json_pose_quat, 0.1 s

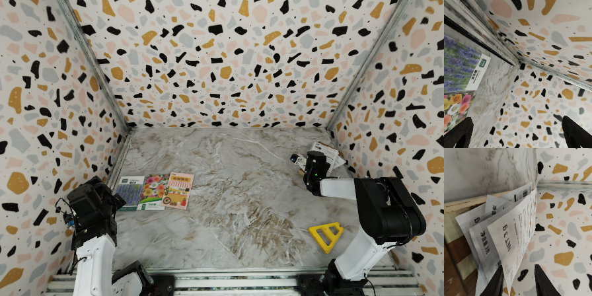R 439 -391 87, 68 -58 -45, 36 -28 89, 34. L 279 460 177, 80 40 -45, 26 44 86, 94. Camera -55 61 795, 64 -2 -77, -1 -100 1
{"right": {"position": [0.439, -0.391, 0.087], "rotation": [0.477, 0.770, 0.366, 0.212], "gripper": 0.034}, "left": {"position": [0.279, 0.460, 0.177], "rotation": [0.337, 0.341, 0.780, 0.403], "gripper": 0.094}}

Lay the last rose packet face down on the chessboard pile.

{"right": {"position": [0.415, -0.373, 0.091], "rotation": [0.464, 0.780, 0.364, 0.209]}, "left": {"gripper": 0.095}}
